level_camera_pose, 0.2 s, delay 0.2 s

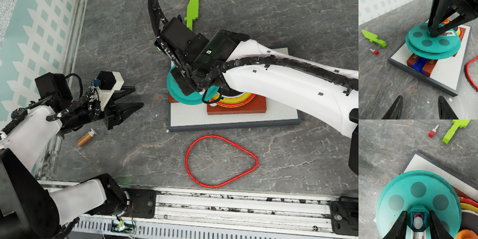R -86 586 317, -28 87 41, 85 2 53, 30. L -238 602 273, 78 46 42, 47 1 -88, 43. Camera 712, -19 93 32, 98 20 0
R479647329472587541585502553030 L440651318578546542547501412043

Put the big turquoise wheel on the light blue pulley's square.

R478648329472587541585502553000
